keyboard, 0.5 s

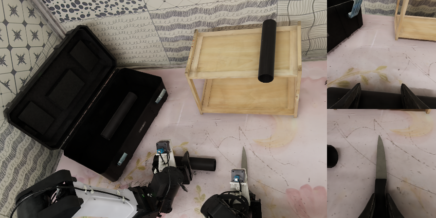R -32 853 272, 14 61 78, 99 -1 -16, 18. L -213 816 389, 14 42 90, 99 -4 -14, 61. Camera 866, -25 79 56, 95 30 0

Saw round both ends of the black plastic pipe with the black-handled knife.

R> a29 r49 w7 i9 e2 j20 x18 L> x1
